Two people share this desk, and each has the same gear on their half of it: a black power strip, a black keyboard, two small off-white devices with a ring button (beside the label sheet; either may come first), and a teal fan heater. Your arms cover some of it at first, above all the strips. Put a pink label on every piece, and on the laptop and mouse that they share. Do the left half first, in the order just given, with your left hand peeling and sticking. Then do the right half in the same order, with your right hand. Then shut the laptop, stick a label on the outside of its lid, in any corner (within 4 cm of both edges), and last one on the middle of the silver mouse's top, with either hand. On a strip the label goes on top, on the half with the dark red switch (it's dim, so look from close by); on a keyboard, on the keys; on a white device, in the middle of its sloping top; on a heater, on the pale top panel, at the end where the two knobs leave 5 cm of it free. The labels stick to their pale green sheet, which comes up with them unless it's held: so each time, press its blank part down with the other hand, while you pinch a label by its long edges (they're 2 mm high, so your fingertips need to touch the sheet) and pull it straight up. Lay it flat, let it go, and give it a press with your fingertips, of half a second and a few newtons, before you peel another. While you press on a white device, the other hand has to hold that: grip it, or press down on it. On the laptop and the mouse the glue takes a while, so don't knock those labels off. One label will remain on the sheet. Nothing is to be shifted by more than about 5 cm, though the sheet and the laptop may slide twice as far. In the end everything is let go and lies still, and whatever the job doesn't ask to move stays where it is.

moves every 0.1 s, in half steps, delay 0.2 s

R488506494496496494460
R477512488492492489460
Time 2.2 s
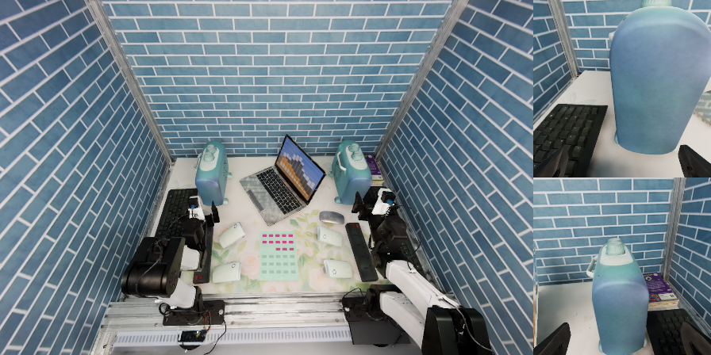C550 R597665371510502600600501490093 L433689374483515597599502517092

R458522476486486479460
R444534469481480472460
R435550464474478467460 L511500497495506504460
R436564463470478462474 L524500492489512508460
R436570463466480460491 L541498485483520516460
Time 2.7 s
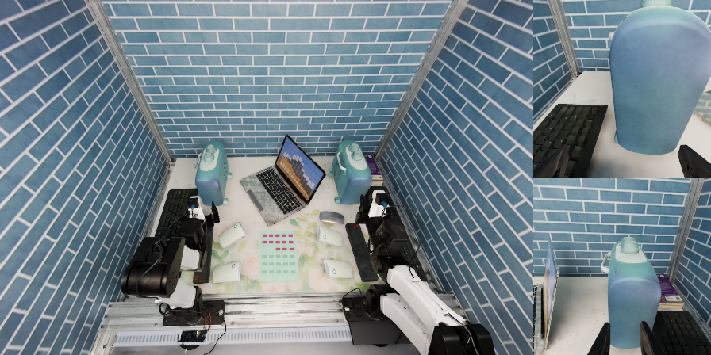C550 R590664367502504600600492499017 L433689374483516597599502517083

R439574462466480458500 L558496483477528522471
R441572461464482457500 L568506481468534526480
R444564460468482457500 L571516480463536528494
R446552461471484456500 L571518480459538531500
R449538465476484459500 L571520476459538533500
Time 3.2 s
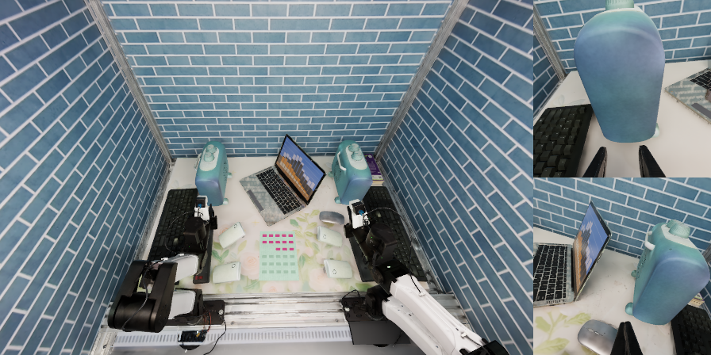C550 R574674359486522597594472520000 L441687371494523597599511503025

R449530467478484460500 L572522474459538533500
R451534468478484460500 L571520471459538533500
R449536467476484459500 L569518470459538533500
R448534466478484460500 L567514469461538532500
R447530468480486460500 L566510469464538531500
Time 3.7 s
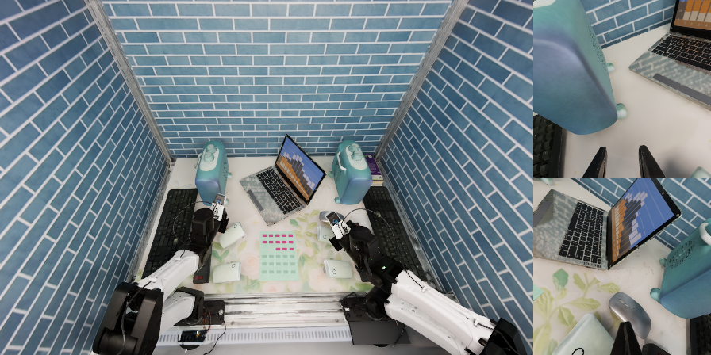C550 R559685350476544586577454545000 L457688368512546588592527473025

R448530469482486461500 L567510467464538531500
R448530469481486463500 L565512466461538532500
R448528469482486466500 L565512466461538532500
R447526468482484466500 L562510467463538533500
R445526467481484468500 L563510465464538531500
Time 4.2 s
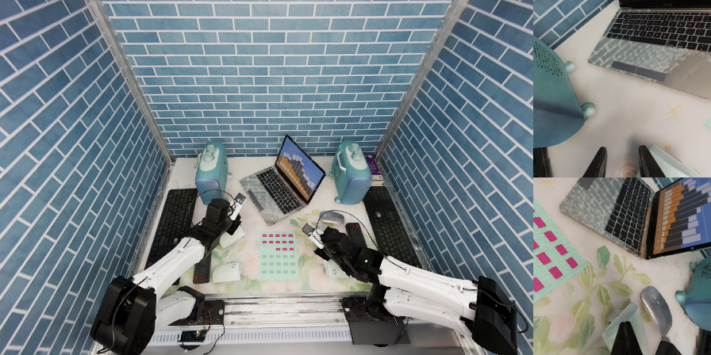C550 R546692343477562575556445562000 L470688364521564574579533449025

R442526468481484468500 L561512464464538531500
R443530466480482465500 L561510464464538531500
R444534465480482465500 L559514463464538531500
R443536462478480464500 L558518462462538530500
R444538460475480465500 L553530462462538530500
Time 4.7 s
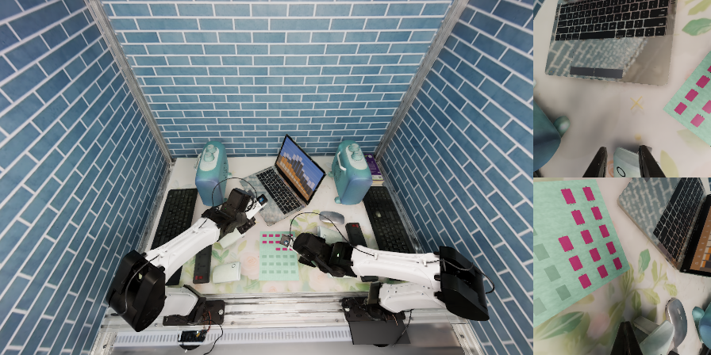C550 R533699337483576563533444576000 L484688360523581554558533425025

R445542458474478464500 L549540462462538530500
R455544461475480465500 L538552466462538530500
R463546463477480466500 L530558468462538530500
R482542470482482470500 L518560473465538529500
R494536477485486477500 L510556476468536526500
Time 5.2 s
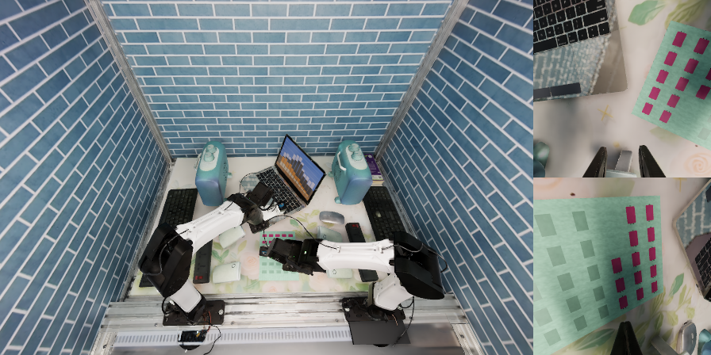C550 R519707330493587549509452587000 L497696357516595528532522408025

R502526483488488480500 L505544478474530520500
R505516487491492486500 L501534480477526515500
R503508490494494490500 L500526482480524512500
R505506491496496494500 L501522485481520511500
R504504493496496494500 L498520486483518511500
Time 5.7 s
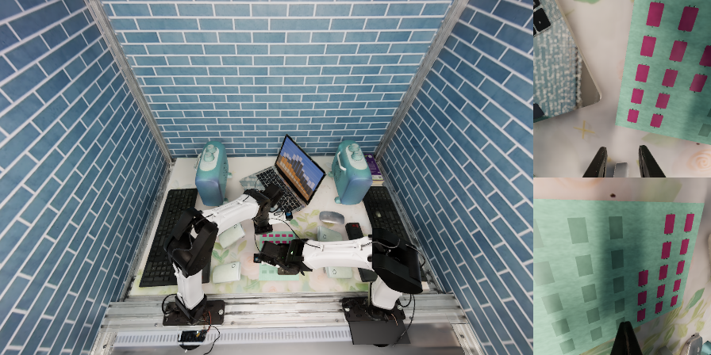C550 R517712328497590543501457590000 L498706355507599513514512402025

R504504493496498494500 L498516486485514508500
R504504493496498494500 L498514486485512508500
R504504493498498495500 L497514485485512508500
R503504495 L497518487484512510500
R502502496 L496516487485510508500
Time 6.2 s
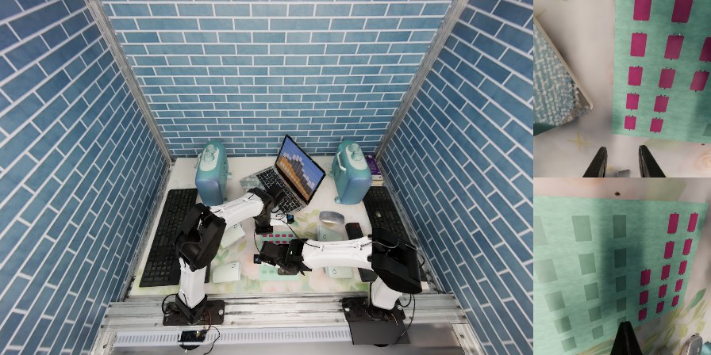C550 R518712328498591542499458591000 L499709356504600508507508401025

L497510485487508507500
L495502484489506503500
L496498487492504503500
L497500487492504503500
L497500487492504503500
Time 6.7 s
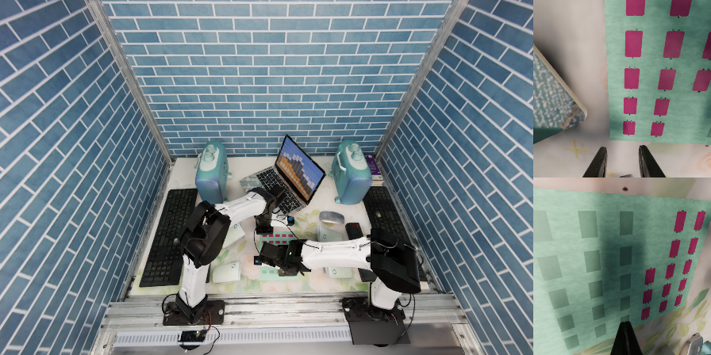C550 R518712327499591542498458591000 L499711355501600505503505400025

L497500489492502503500
L498502490495502502500
L496502494
L499502497
hold
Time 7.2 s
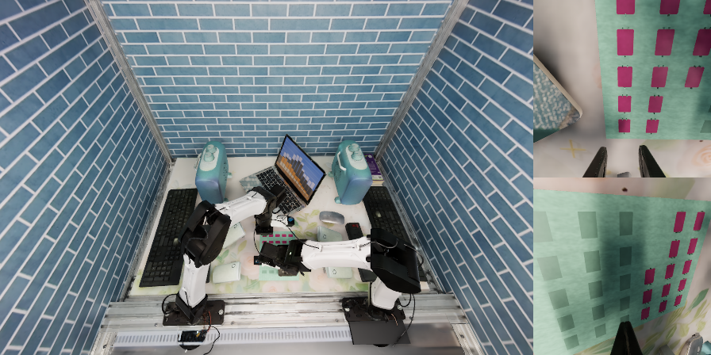C550 R518712327499591542498458591000 L499711354501600502502502400025

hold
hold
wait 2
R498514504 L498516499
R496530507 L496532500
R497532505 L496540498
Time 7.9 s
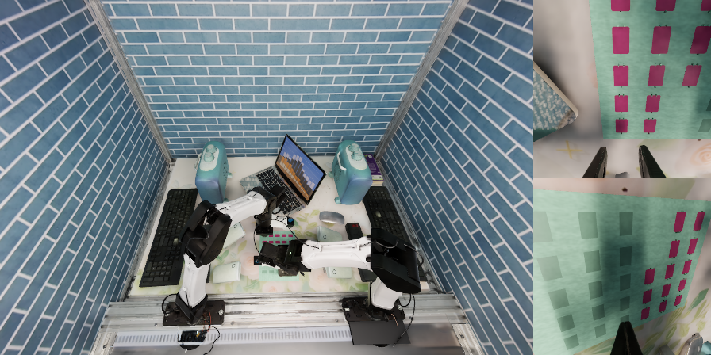C550 R518712327499591542498458591000 L498711354500600501501501400025

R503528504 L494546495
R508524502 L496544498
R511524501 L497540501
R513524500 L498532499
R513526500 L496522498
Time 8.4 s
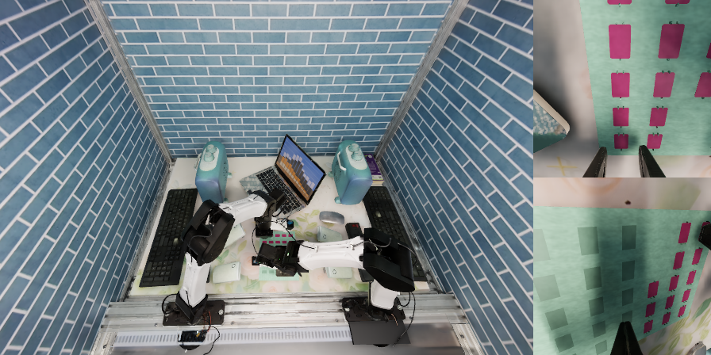C550 R516715328498591542498458591000 L498717354500600501501501400025

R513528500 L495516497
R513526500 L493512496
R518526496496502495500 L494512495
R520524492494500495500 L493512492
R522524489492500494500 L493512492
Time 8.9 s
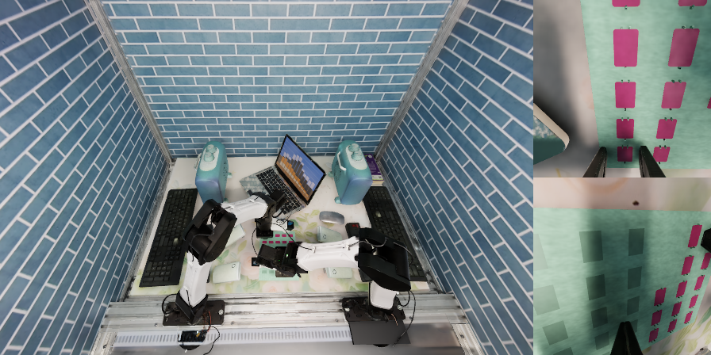C550 R516718328498591542498458591000 L499719355501600502501502400025

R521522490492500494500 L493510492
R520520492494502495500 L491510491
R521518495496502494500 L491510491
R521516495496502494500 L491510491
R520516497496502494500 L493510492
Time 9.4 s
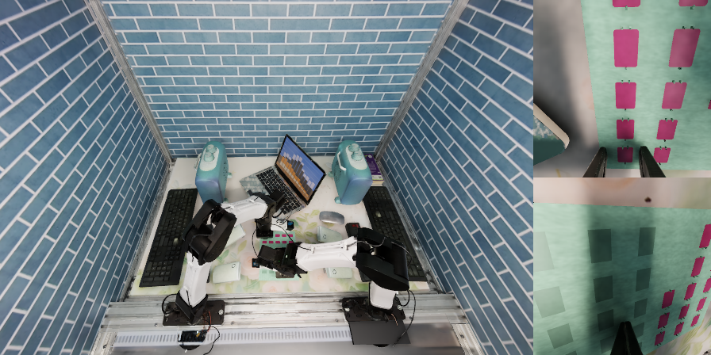C550 R516719327498591541497459591000 L499719355502600502501502400025

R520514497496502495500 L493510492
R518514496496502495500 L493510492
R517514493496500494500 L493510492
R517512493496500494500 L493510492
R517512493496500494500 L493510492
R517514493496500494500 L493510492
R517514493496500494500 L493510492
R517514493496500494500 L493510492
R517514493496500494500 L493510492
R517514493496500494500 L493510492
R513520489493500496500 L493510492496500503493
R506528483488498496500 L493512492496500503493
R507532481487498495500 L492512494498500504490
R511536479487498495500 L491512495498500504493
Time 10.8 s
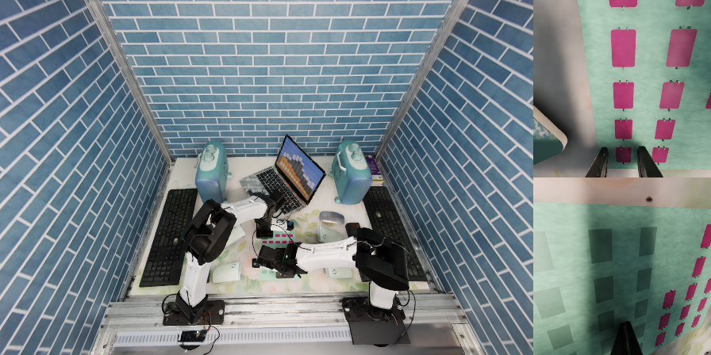C550 R516720327498591541497459591000 L499719354502600502501502400021

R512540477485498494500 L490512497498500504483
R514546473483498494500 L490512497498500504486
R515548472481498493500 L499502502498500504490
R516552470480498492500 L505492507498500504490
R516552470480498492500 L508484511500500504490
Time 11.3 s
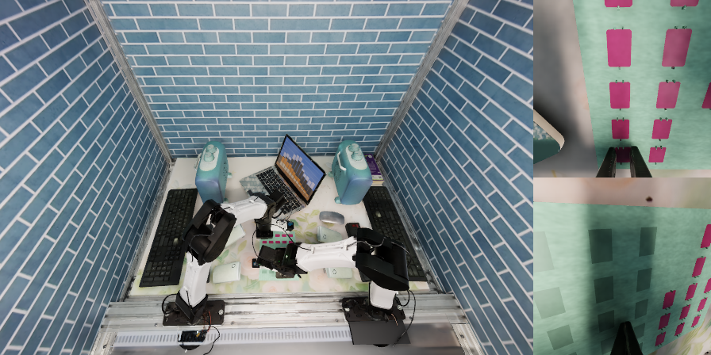C550 R516720327498591541497459591000 L499719354502600501501501400010

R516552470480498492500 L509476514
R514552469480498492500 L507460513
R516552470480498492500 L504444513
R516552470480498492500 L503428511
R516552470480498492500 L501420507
